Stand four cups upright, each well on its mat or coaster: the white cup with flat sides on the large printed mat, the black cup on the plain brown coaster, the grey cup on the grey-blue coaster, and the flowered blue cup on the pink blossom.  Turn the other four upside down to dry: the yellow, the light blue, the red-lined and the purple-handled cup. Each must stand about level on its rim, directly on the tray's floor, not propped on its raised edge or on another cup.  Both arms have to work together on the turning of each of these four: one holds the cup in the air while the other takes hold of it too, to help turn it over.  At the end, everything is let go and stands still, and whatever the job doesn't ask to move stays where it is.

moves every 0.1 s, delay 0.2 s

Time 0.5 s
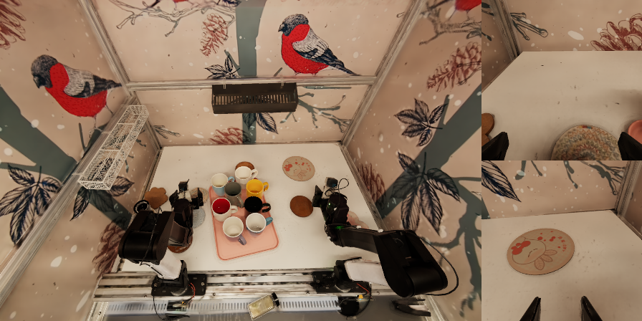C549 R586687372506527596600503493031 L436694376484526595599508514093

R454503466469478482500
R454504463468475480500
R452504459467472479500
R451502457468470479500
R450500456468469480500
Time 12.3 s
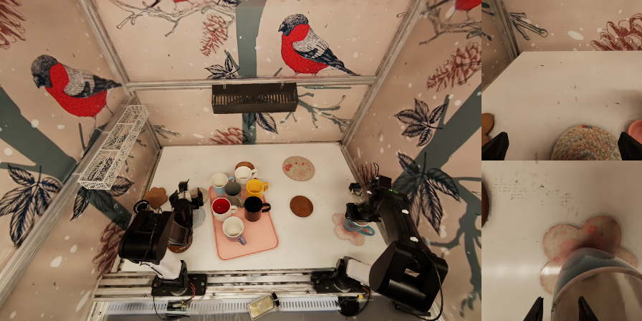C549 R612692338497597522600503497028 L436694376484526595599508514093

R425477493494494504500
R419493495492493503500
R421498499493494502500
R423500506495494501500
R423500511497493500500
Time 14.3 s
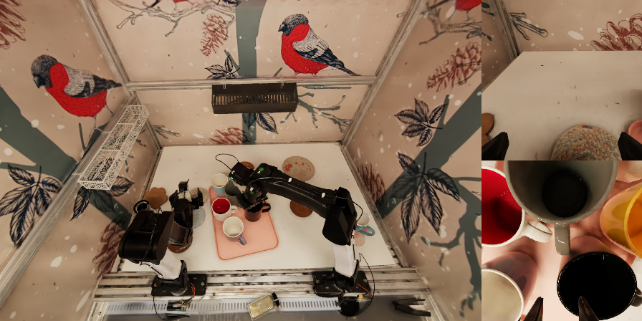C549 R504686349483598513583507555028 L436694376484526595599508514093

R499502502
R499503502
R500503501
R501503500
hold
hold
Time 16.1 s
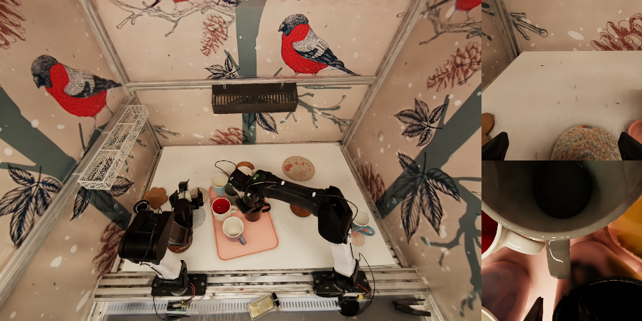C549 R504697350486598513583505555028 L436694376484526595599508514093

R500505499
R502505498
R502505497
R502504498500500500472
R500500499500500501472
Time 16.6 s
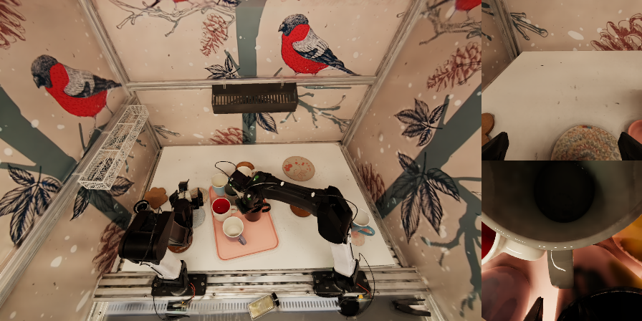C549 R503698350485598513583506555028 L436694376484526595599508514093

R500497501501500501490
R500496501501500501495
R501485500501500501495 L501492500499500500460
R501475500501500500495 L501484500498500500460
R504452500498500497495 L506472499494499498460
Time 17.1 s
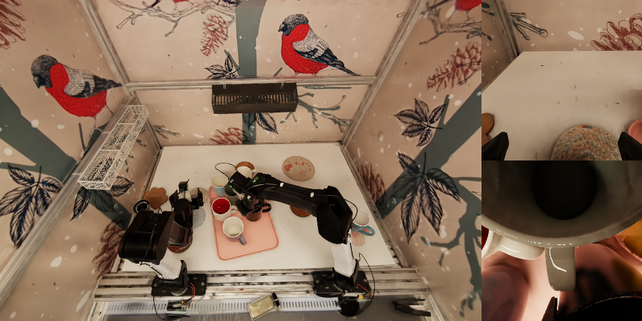C549 R503699350485598513583506555007 L436695376484526595599508514084

R505430501496500495495 L510463500489497497472
R524427505494500493495 L519471497477496494481
R552444503490500488495 L523487492466494493493
R582477499486500485495 L528509485454492493500
R598496501485500485495 L531522478448491493500
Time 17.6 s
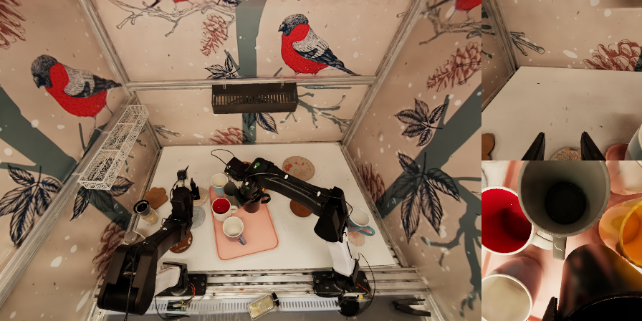C549 R502679352484598513583506555007 L442675379486528595599503514030

R597504502490498493495 L535528473445490493500
R589500501496496501495 L536529469444489493500
R578500504505494509495 L537528465444488494500
R569504510511493513495 L538526462444488494500
R555511514515493513495 L539524460451490494500
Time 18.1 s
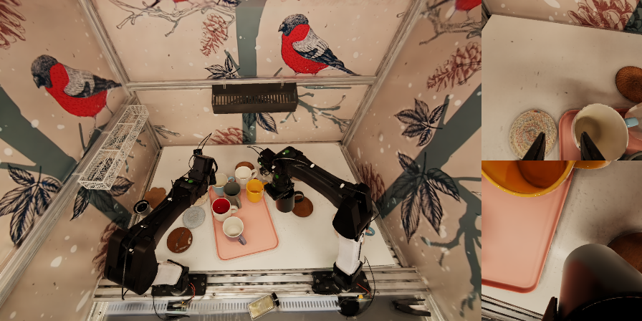C549 R539683354500600498587502549007 L461672381490572569598498517029

R544516518517492512495 L538523458457491495500
R523516518515492510495 L526525458467493498500
R509513518512492508495 L517523464477495500500
R497502517510493507495 L504517471484496502500
R494495515508495506495 L499509479490497502500
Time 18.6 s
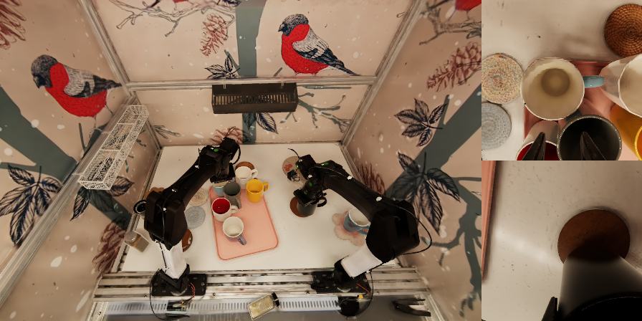C549 R564692354491599507586505550007 L479679377494595529597499525029

R495490511506496505495 L496506484492497503500
R497490508505498504495 L496505486493498503500
R498491505504498503495 L496504487493499503500
R499491505503498503495 L496504488494500503500
R499491504503499503495 L497503490495500503500
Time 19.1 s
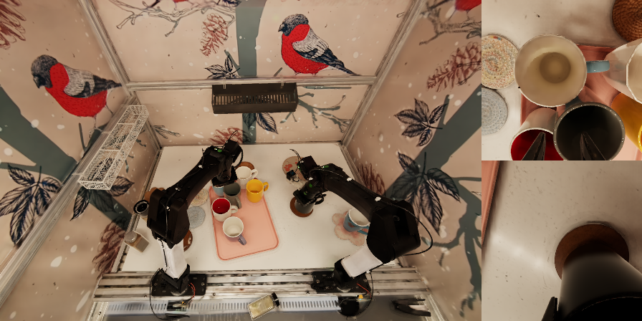C549 R563694356487599512584505554007 L480681374494597523596500528029

R499493503 L497501493497500502500
R498494503 L498500496
R498496502 L499500498
R499497503 L499499500
R499498503
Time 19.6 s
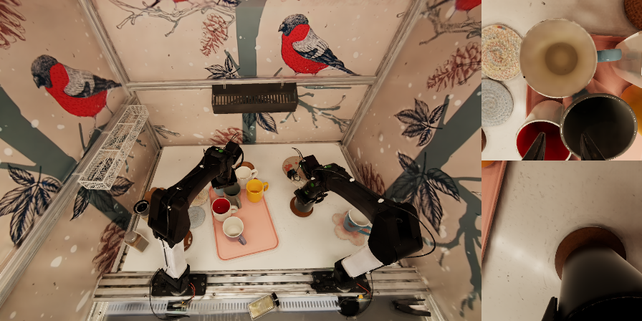C549 R563692357485598513583506555007 L480682371491598518596503528029

R499498503
R499498503
R499498503
R499498502
hold
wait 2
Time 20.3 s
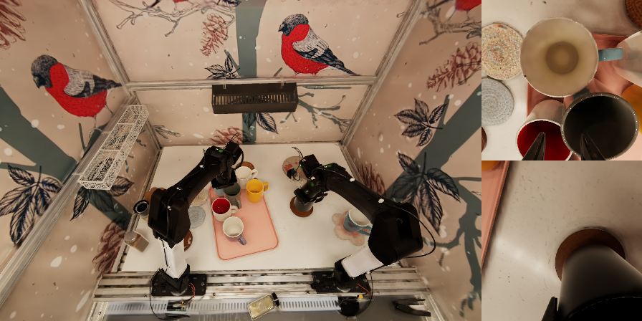C549 R562692357484598514583505555007 L479682370491598518596504528029

hold
R502505501 L501508502
R503509501 L503517504
R503513501 L502528503
R504517499 L501537501
R504519496497499499495 L500535499
R504520494496499498495 L501528499
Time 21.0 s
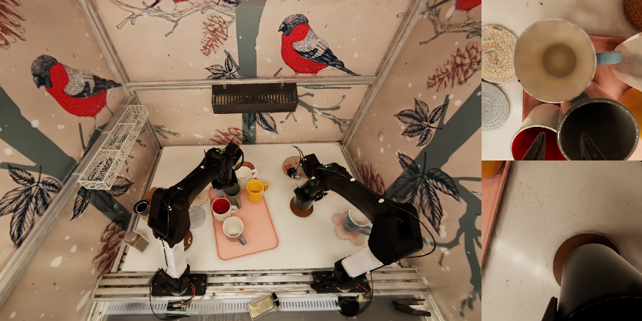C549 R562692359483597517583505555007 L480685371492598519596503528029

R503517494496499498495 L501518499
R503517493496499498495 L500511498
R503517492496499498495 L500507498
R504517492495499498495 L499505498
R504516492495499498495 L498505497
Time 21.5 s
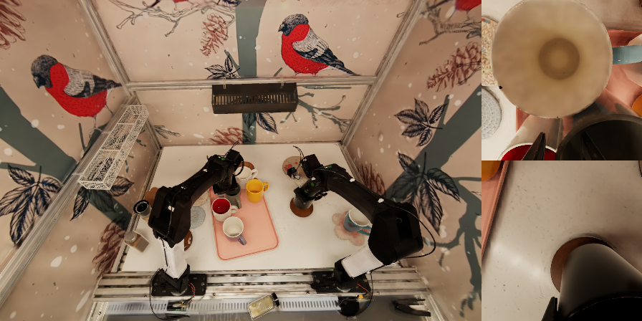C549 R562692360483597518583504555007 L480693371491598519596503528029

R503515492496499498495 L498505496
R503514493496500498523 L498506496499500501470
R502509495497500499523 L498505497499500501470
R501503498498500499517 L499501499500500500488
R502502496 L500499499500500500494
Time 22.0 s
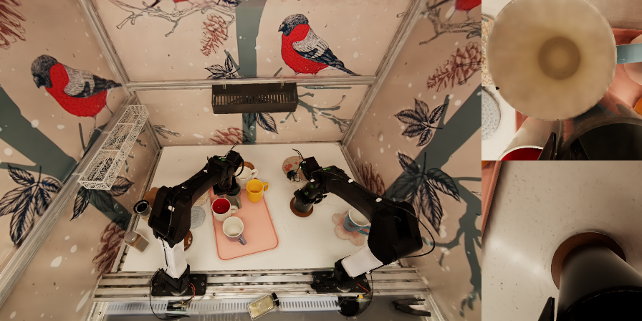C549 R563695359484597516583505555020 L480694370491598518596503528009

R504491494497500499500 L499489499500500500494
R506479492 L499479499500500500494
R493460497498499500500 L499457499502500499494
R479446502500497501500 L500435500505500498493
R455452511502488504500 L499417501509500495494
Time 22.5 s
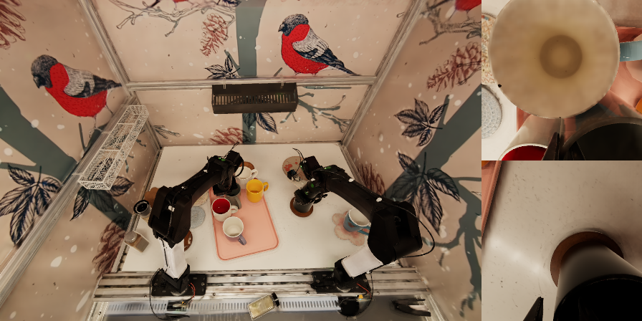C549 R563693359484598515583505556028 L479693370490598517596504528007

R437471513501481505500 L497408499512500494494
R428492515500474507500 L474423486512500495494
R425498518501470508500 L452440476512500497494
R423494523505468511500 L434470468508500500494
R419490527508466513500 L426491469505500502494
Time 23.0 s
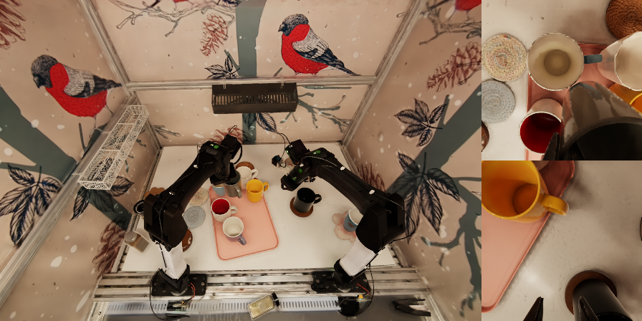C549 R544679368475595518570505571028 L478670370495596526596497528007

R417490527509466514500 L432509475503502503494
R416493526509466514500 L440516482502504502494
R424497521506472511500 L448521489501505501493
R432500516504478509500 L452524493501506500494
R452505506500485505500 L465528498501507498494
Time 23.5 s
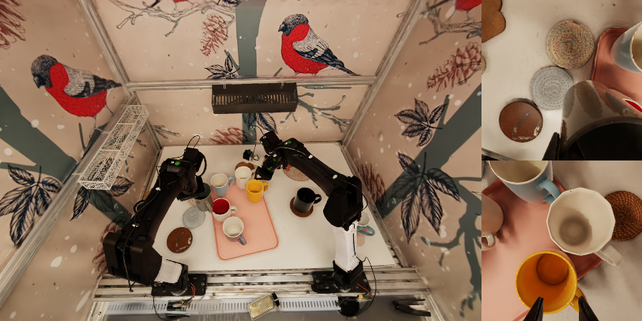C549 R514679382456589515536502593028 L447673353488597521594504534007

R467509498498490503500 L475530502501508497494
R484508491496494501500 L489523509503508497494
R491504489496497501500 L497516514506507497493
R493499489496498501500 L502505517507505497493
R493498490497498502500 L502498516507503497493
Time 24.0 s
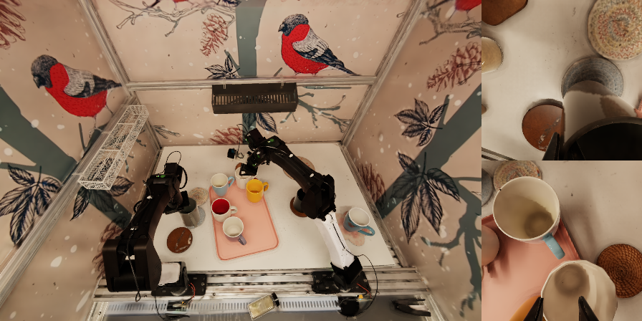C549 R499682389450586513522499597028 L433688346488599512595508531007

R493498490497498502500 L501494514507502498494
R493498490497498502500 L501494512506501498494
R494498491497498501500 L501494510505501498494
R496499493 L501494509504501498494
R498499497 L501494509504501498493
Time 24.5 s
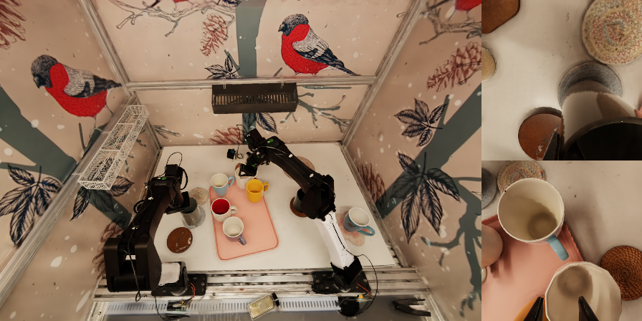C549 R498682388449585511521500598028 L434690348489598515596506529007

L501494508503501498494
R501503501 L501494507503501499493
R501503501 L501494506
L500495505
L500496503
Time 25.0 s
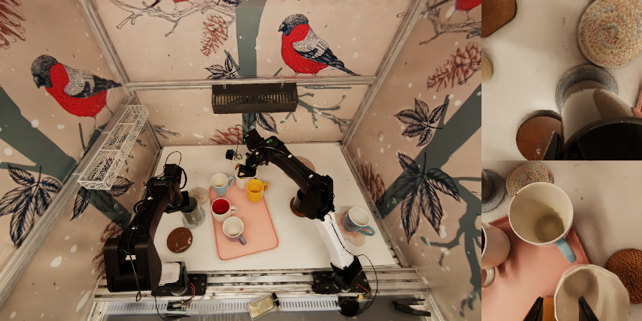C549 R497681386449585508520502598028 L434690350491598517596504528007

L500498501
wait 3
R498509502 L500504499
R494517502 L501508499
R494528502 L501512499
R494537500 L501515497
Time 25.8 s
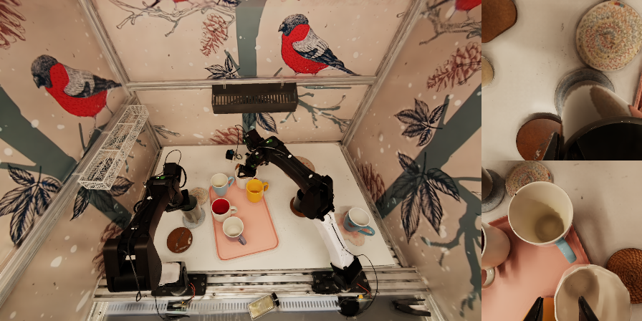C549 R497682386448585509520502598028 L434689351491598519596504528007

R496532499 L501517495
R496518500503500502500 L501516494
R496502501505500503500 L501512495
R497492501505500503500 L500510496
R498485500505499503500 L500509495
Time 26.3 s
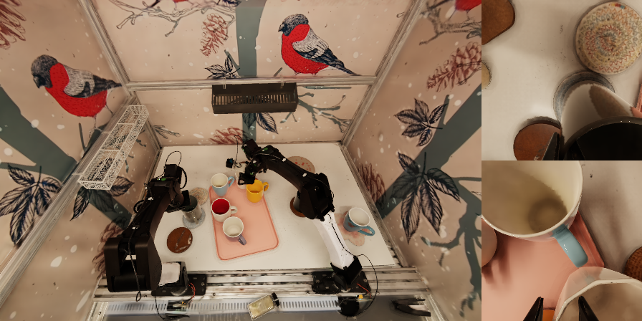C549 R497697386451587505521506598028 L434691351491598520596503528007

R500484498504499502500 L501509495
R500485497503499502500 L501509494
R501485496503499501500 L501508494
R501486496503499501472 L500504496498499500521
R501487497503499501472 L500501499499499500521
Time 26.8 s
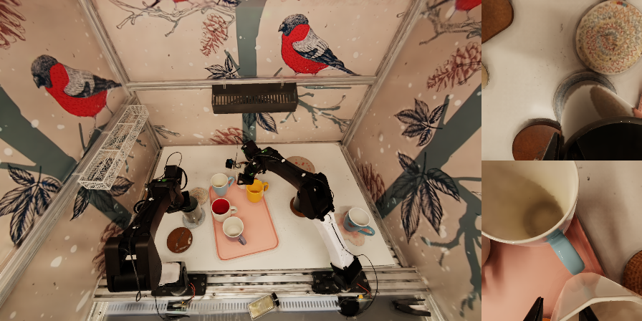C549 R496698387450586507521505598028 L434692351491598520596503528007

R500490498502499501487 L500499500500499500518
R498493500502499501488 L500498498
R498480501502500501488 L501488495
R498470501502500501488 L502477492
R500447503506500505490 L517461491498502500500
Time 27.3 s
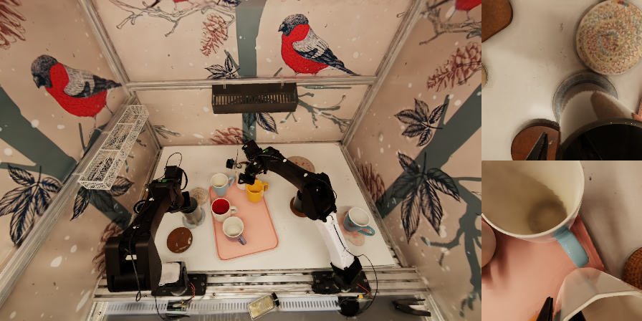C549 R497696385450586507521504598013 L434693351491598520596503528025

R501428507510501509490 L532451490497506500500
R522429515514504512490 L556471494496513500500
R540429525518508515490 L567496496494517502500
R557444535520514516490 L564521497491516503500
R566462547520519515490 L554531503492512504500
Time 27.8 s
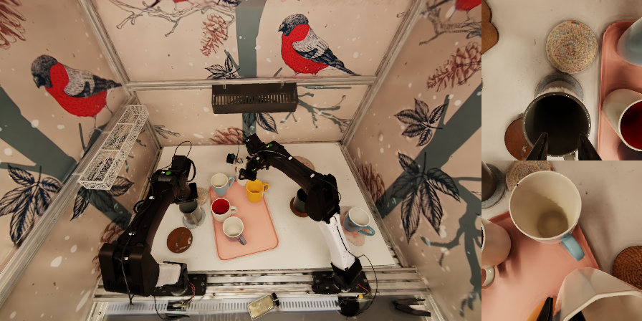C549 R499683384447584510521501598013 L448678354496596527599500516025

R566481552518521513490 L532527507496505504500
R560490554516522511490 L518522509500501503500
R558492554513522509490 L505513506501499503500
R560488554511523507490 L498511501499499504500
R563486553508523504490 L495509498498499504500
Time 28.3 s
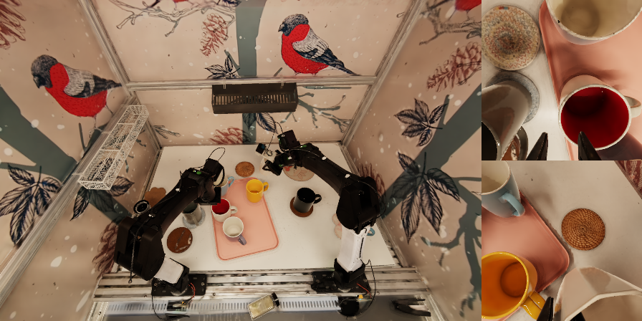C549 R528679394446577533545494589013 L467687355500598521600500500025

R566488552503524501490 L495510496497499505500
R568496549497523498490 L494510495496499505500
R567504549492522496490 L494510494496499505500
R561517543489517496490 L495509494496499504500
R555529532486513495490 L496505494497500503500
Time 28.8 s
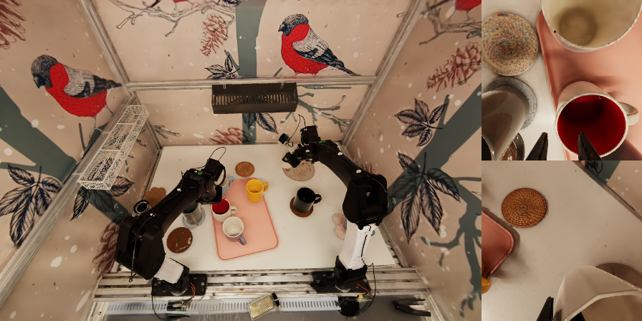C549 R554679409456578545569496573013 L468688357499597523600501501025

R539532519488508496490 L497502496
R526529513492504497490 L498501496
R514518508497501498490 L499501497
R509507511 L499500498
R505500513504500499490
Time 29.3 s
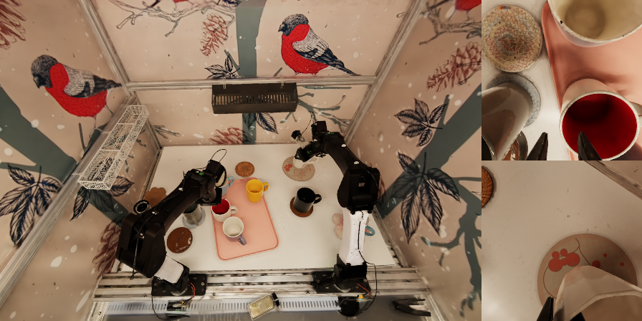C549 R570688417465586538578504562013 L467689355496598521600504501025

R504499513504500499490
R504499513504500499490
R505499513504500499490
R504500513504500499490
R504501510
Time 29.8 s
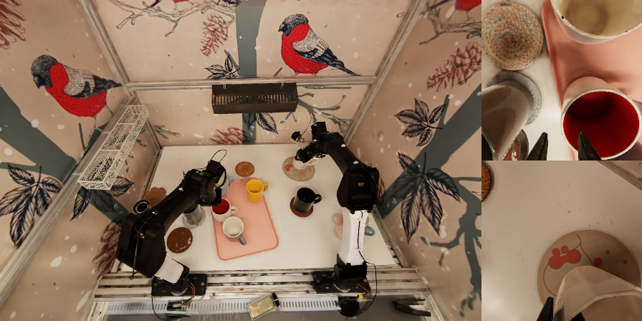C549 R570689417465586537578505562013 L467690355496598520600504501025

R504501507
R504499504
R503498503
R502498502
hold
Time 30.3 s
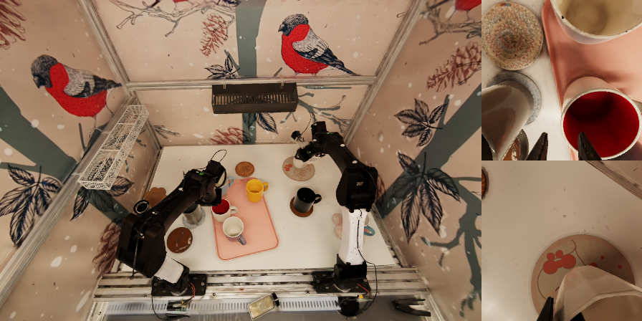C549 R571690419466586539578503563013 L467690355496598520600504501025

hold
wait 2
R498506500498500498490 L502509501
R496514501496500496490 L503519503
R496519500496500496490 L504529503
R496525496494500496490 L504535504
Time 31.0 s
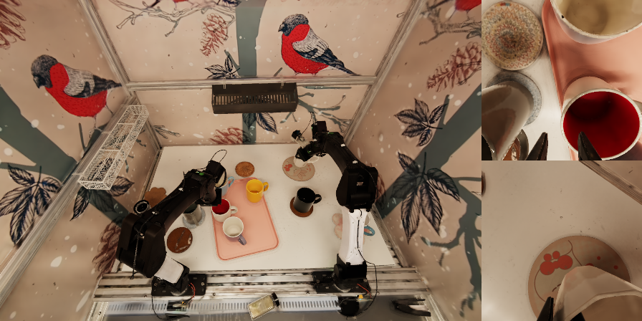C549 R572689420467585540578501562013 L466691355496598520600504501025

R495523493494500497490 L505529505
R493520492495499498490 L505522507503500498500
R493516492496499499490 L506511508504500498500
R493513492497499500490 L505505507504500498500
R494513492496499500490 L504502505503500498500
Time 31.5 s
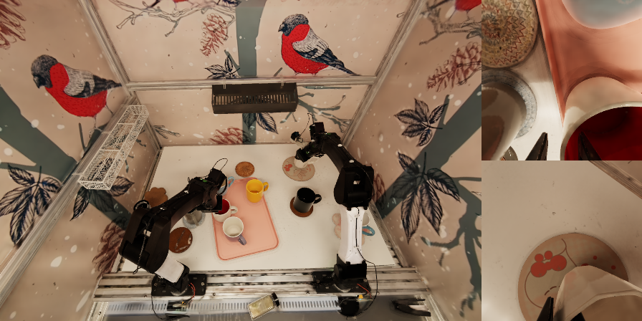C549 R573694422470587539579499561013 L466702354495598518600505501025

R494513491496499500490 L504502503
R494511491496499500490 L503501502
R494511491496499500490 L503501502
R494509492496499500517 L503501502501500499474
R495505494498500500517 L502501501501500499474
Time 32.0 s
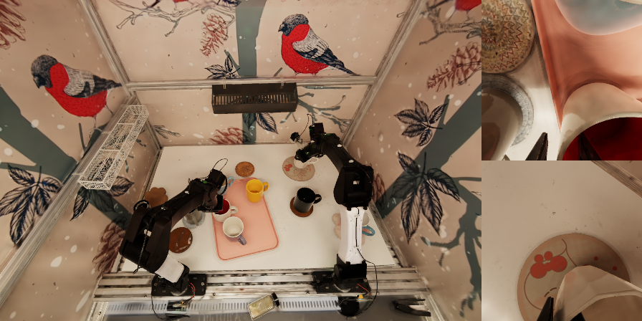C549 R573695421470587539579500561013 L466703355496598520600504501025

R497501496498500500514 L502500500500500500488
R500502494497500500500 L501499499499500500494
R506492489497501500500 L501489499500500500494
R509482485497501500500 L501479499500500500494
R510464472496501501500 L502457499503500497494
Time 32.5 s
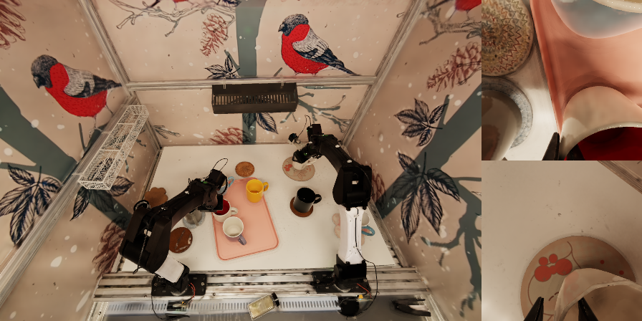C549 R571696421470587539578499563028 L467703355496598521600504501006

R510446460495502503500 L503435502508501494494
R499442447491505512500 L510424509517504482494
R489448437485508520500 L515422511522508472494
R481465434477512530540 L520435511523514465494
R475478436472514537540 L526446515523518461494
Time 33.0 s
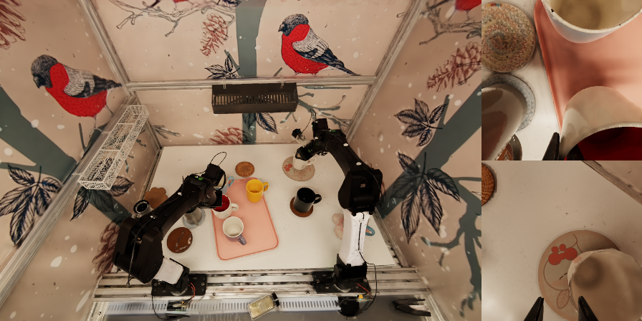C549 R570681413467586539579502562028 L468689354504596526600497498007

R473484439470515540540 L536456518523522458494
R472482442469516542526 L544456521525524456494
R470474446471516543517 L551450526527525454494
R469469449473516544500 L554443528530525452494
R469467453475516543500 L554439528531525452494
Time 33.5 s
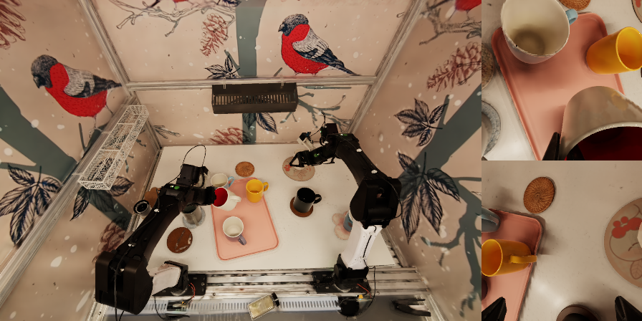C549 R562673392440576524577548542091 L473679356546580537589457483007

R470466456476515543500 L552439526530525452494
R471466462478515542500 L549442523527524454494
R472466465479514541500 L546441519527523456494
R473466468480512539500 L544439515526521459494
R472464471481511538500 L545438512527520460494
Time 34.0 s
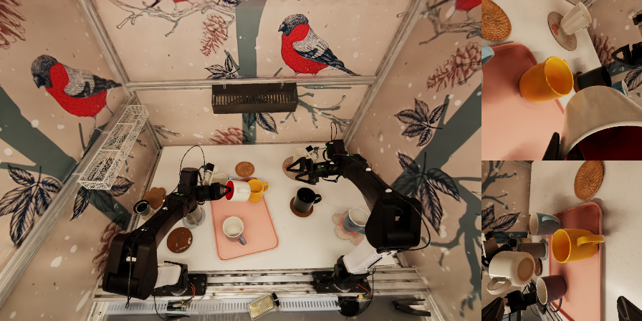C549 R552666374415548523551586507093 L489676364584541536554425461007

R471463471483509536500 L549443506525520464494
R471462470484509535500 L551449502522518467494
R471461471488508529500 L547455498520515473494
R472461474491508524500 L541458495519512478494
R477467485495508516500 L526455495519508484494
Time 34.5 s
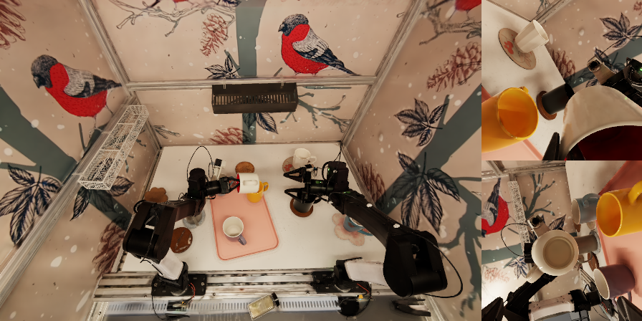C549 R541661358406518528512597480093 L503672370596510528523416451007

R482477493497508511500 L509448500520503488494
R492489503497507506500 L500447505521500490494
R498497507497506504500 L498455506519499492494
R503500508498506502500 L498461505517499493494
R502501506499504501500 L498463505516499494494
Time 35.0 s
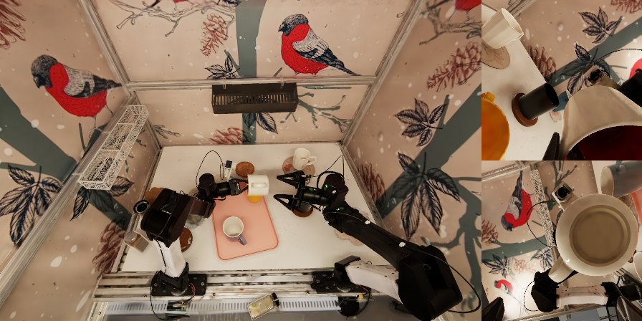C549 R531652350405503530496597475093 L513671367598499519509415448007

R502502505499503500500 L498467504514499494494
R502502504 L497475501511499496494
R501502503 L497483499508500497494
R501502502 L498489498505500498494
R501502502 L500494499
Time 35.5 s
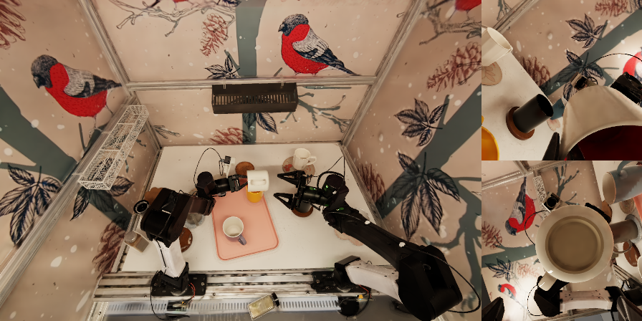C549 R531651351406503533494596474093 L513664369598492519506421439007

hold
hold
hold
hold
hold
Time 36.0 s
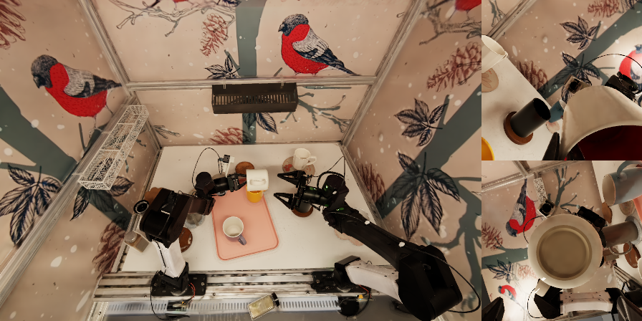C549 R531652352406503534493596474093 L512661368598490518504424435006

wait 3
R492500500500498500500
R484499502499495500500
R476499506498494499500
R472493510499493500500
R471487516501494500500
R472488519500495500500
R476491518500496500500
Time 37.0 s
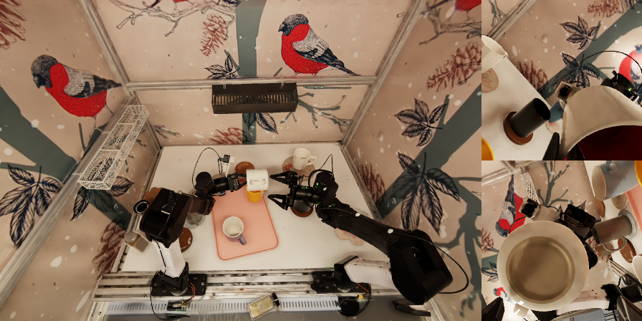C549 R525656354404507528497595468093 L512661369598490518504424436007

R478495514499496500500 L504500495
R481498506499495500500 L507500490501505501494
R487498504499497500500 L505499492502504501494
R493495503 L499498498
R495492502 L496498503
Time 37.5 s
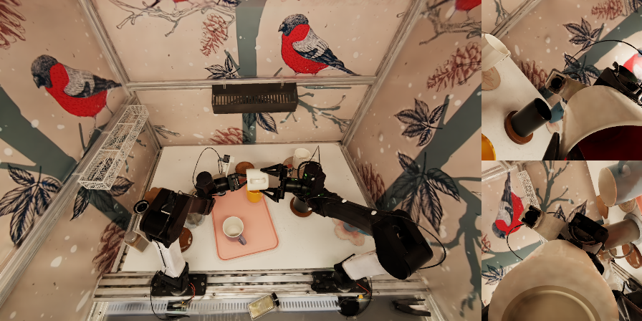C549 R518656360403507524499594467093 L513662369598491519505422438007

R495491501 L496498503
R496492501 L497499503
R496492501500499500460 L497499502
R496492501500499500460 L497499502
R496496500499498500460 L498499503
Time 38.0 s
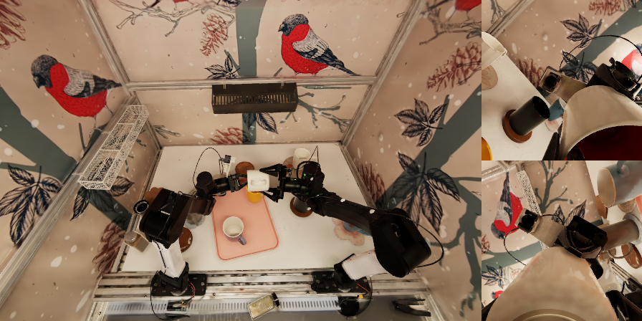C549 R517656361403507524499594467088 L513662368598491517504423436007

R498498500499499500460 L499501502
R498499499499499500460 L500501502
hold
hold
L500501501
